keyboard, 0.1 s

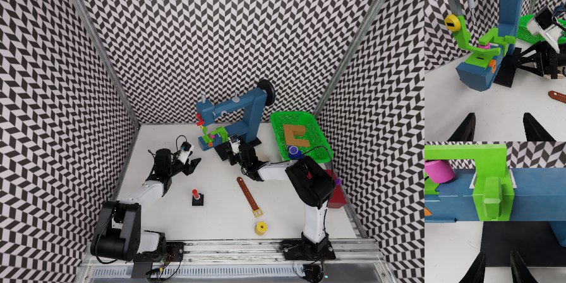R 83 783 574, -41 42 81, 88 -2 47, 32. L -95 714 484, 63 34 70, 74 1 -67, 52. Camera 884, -1 78 63, 100 2 0

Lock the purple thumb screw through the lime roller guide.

R> d6 r2 s8
